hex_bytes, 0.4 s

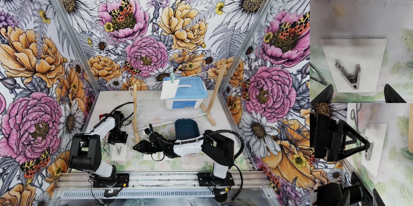R -113 784 308, -89 44 12, 46 88 14, 30. L -230 828 357, 2 99 -15, 100 -2 0, 70. Camera 882, 0 76 65, 100 0 0

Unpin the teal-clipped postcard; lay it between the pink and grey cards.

90682D6DD8448406BCAF17E68B55F07A191C8DE436
